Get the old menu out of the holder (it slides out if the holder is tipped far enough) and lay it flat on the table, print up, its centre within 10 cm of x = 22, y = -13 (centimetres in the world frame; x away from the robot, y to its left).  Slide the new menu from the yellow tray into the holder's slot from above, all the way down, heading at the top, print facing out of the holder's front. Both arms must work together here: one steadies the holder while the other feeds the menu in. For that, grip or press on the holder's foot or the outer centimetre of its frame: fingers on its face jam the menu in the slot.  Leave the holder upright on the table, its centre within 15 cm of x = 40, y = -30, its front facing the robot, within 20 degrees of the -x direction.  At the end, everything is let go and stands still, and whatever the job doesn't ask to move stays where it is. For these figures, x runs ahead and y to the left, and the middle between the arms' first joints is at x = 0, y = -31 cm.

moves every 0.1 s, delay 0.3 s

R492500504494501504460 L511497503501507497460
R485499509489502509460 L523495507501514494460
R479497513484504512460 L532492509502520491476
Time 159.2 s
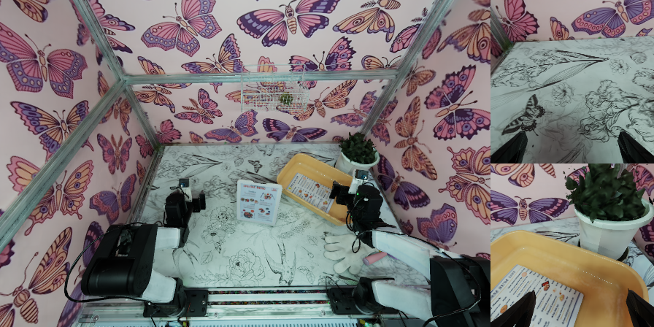C551 R606663353521535591598497479092 L444678358498540592600503501092

R478502512481505514475 L537489510502523490500
R480512506477506514486 L538489507502525489500
R481518501474507514500 L539489504501526489500
R481517500474507514500 L539489500501526489500
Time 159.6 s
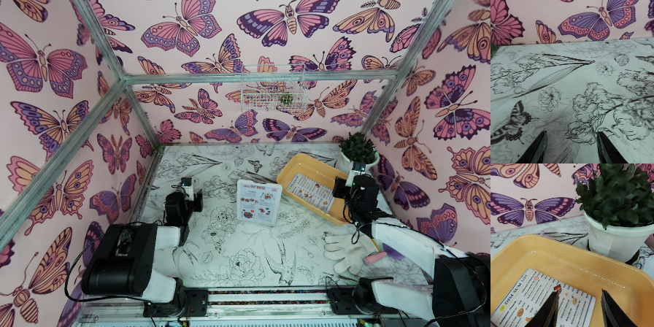C551 R600659358517542589598504479036 L449676360511538592599498489050

R479514500474506514500 L539488498501526489500
R479515500475505514500 L537487495501527489500
R477516498475505514500 L536486493501527489500
R477517497474505515500 L534485490501527490500
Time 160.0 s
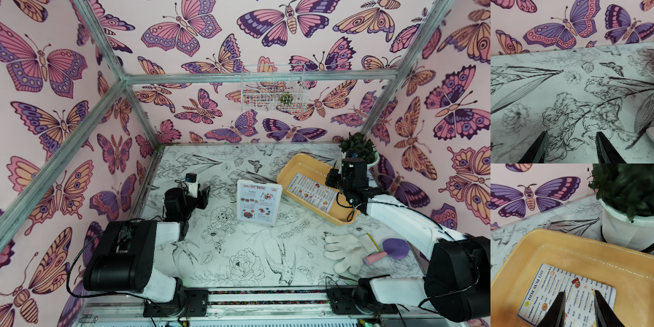C551 R593658364514560579595513473028 L460672361535534587594489467049

R477517496474504515500 L533485487501527490500
R477518497475504515500 L531485485500527490500
R476520496475504515500 L529485483500527490500
R471526498476504513500 L525485482500526491500
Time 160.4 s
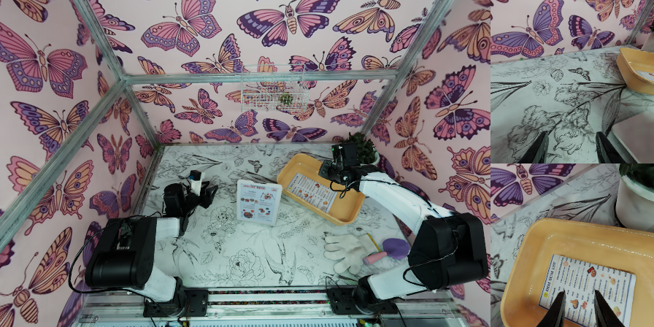C551 R586659368506576565592521466028 L470667360558527577581481445049

R467531500477503512500 L522486480500525491500
R470530498481502510500 L517489483500521493500
R473533498482503510500 L514490482500520493500
R476532499484503509500 L512489483500519494500
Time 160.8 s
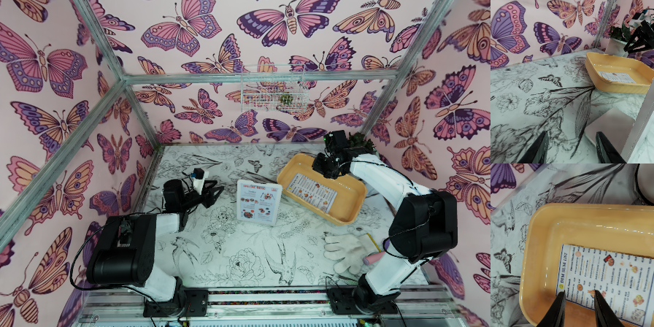C551 R579663372496587549587527458028 L478662356577520561564476427049

R476531503485503509500 L511489483501518494500
R482525499488502506500 L508492487500514496500
R484521497489502505500 L506495488500513496500
R487517497490501504500 L504495490500511497500
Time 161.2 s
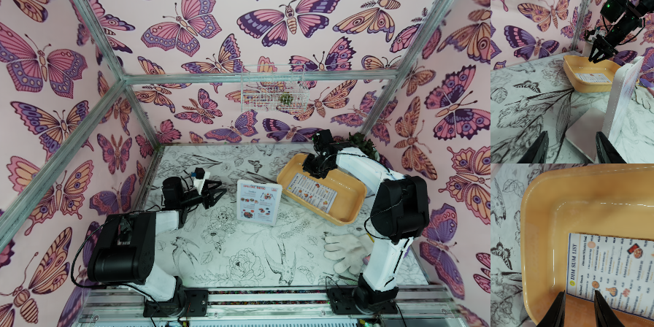C551 R571673375488593536583529452028 L482659351588514546548473417049

R487517499491501504500 L503495491500511497500
R488518497491501504500 L503496492500509497500
R490517494491501503500 L503497493500508498500
R491514494492500502500 L502498494499507498500
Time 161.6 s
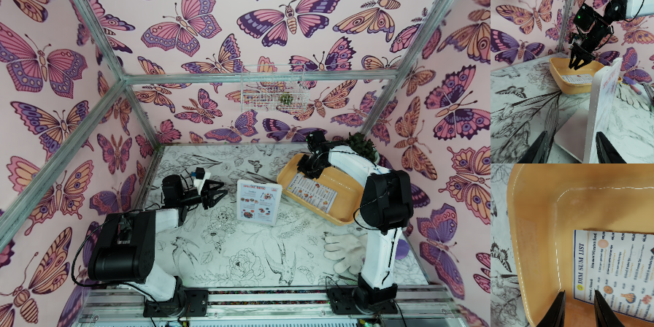C551 R567678378484594529580530449028 L484656348592510537538472412049

R491512495493500502500 L502497495500507498500
R492512495493500501500 L501497495500506498500
R492513495493500501500 L501498495500506498500
R493513494493500501500 L501499496499505498500
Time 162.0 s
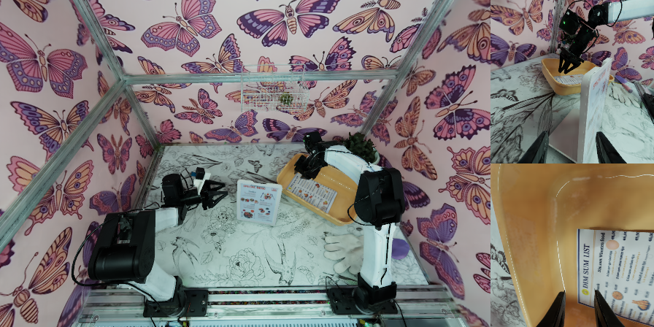C551 R564682379481595526579531447028 L485655346595508531532472410049

R495510493494500501500 L500499497499504499500
R497508492494500500500 L500500499499503499500
R498506493495500500500
R498506493495500499500
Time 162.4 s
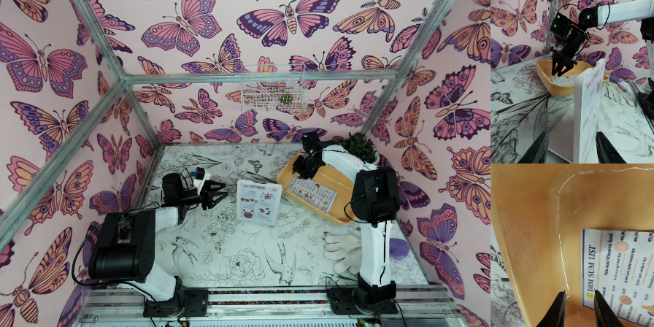C551 R562684380479595524578531446028 L486655345596507528528472408049

R499507492495499499500
R499507493496499499500
R499504495497500499500
R500501497
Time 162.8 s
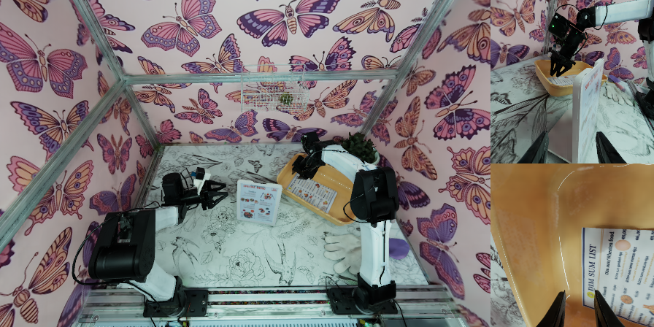C551 R562684380478595522578531445028 L486654345596507526527472408049

R500500499
hold
hold
R499506501 L506500501500503500500
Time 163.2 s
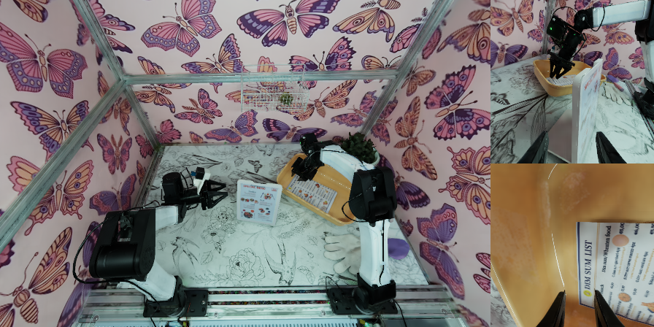C551 R562686378479596519578528444028 L486654344597506525526471408049

R497514501 L512499502500505500500
R496521501 L517499502500508500500
R495526500 L521500500500509500500
R497522499 L516501498500507500500
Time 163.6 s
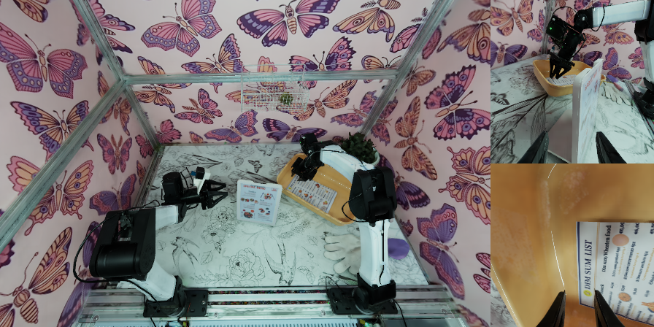C551 R562686378479596519578528444028 L486654345597506524525471408049

R498517499 L514502497499506500500
R499512501 L513501498499506500500
R499511501 L515500499499507500500
R500510500 L512501498499505500500
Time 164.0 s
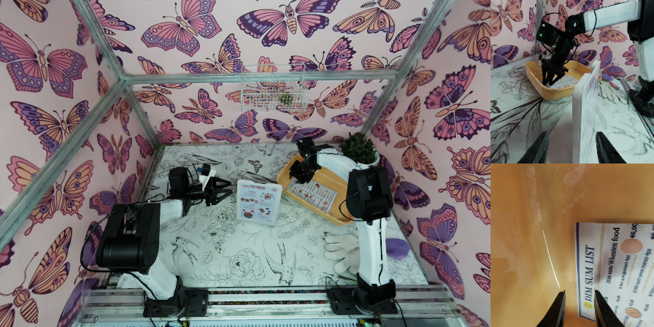C551 R560691378479596518578528444028 L490654346598506518519472406049

R500511498 L510502497499505500500
R500511497 L510502497499505500500
R500511497 L512501498499505500500
R500511498 L513501497500506500500
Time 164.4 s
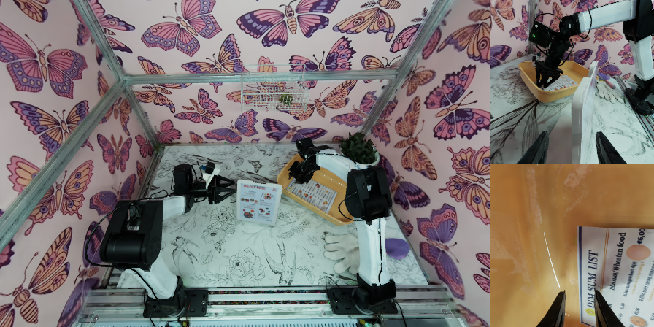C551 R560693379478596519578529444028 L494654347599506513514472405049

R500510498 L510501496499505500500
R501509498 L507502497499503500500
R501508497 L505502496
R501507497 L504502496
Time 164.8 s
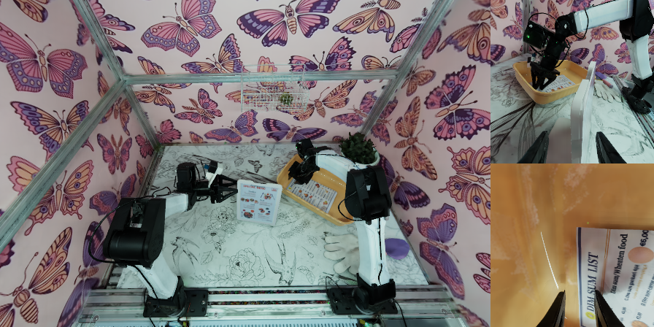C551 R559694379478596519578529444028 L496654347599506509510472405049

R501507497 L504502496
R501507497 L504502496
R501506497 L503502497
R501506497 L502502498
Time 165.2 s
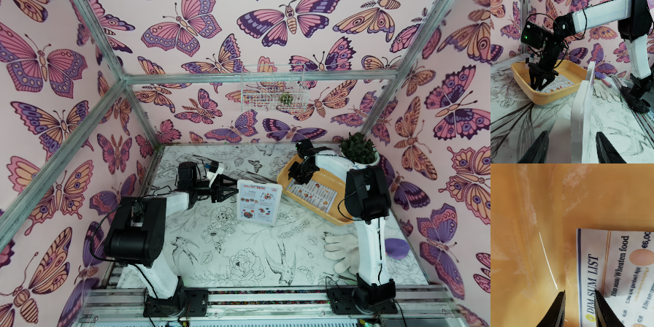C551 R559694379478596520578529444028 L497654347600506508509472404049

R501506497 L500501498
R501506497 L500501499
R501506497
R501505497
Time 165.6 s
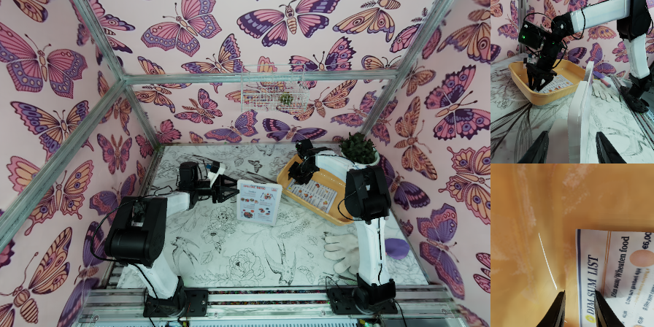C551 R559694379478596520578529444028 L498654347600506507508472404049

R501506497
R502508496499501500472 L500501499500500500460
R504510494499501500472 L500501499500500500460
R504509494499500500489 L500500499500500500472
R505508494498500499493 L500500501500499500486
R505508494497500499493 L500500501500499501486
R505508493497500499493 L500500501500499501486
